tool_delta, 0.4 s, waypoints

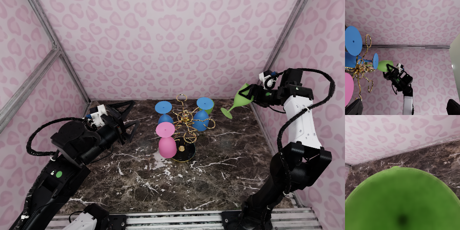R 348 546 568, -48 58 65, 82 56 11, 79. L -124 420 349, 62 1 79, 0 -100 1, 93. Camera 858, 0 77 64, 100 0 0

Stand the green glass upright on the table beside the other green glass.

R485554623461507455486 L500500500500500500501
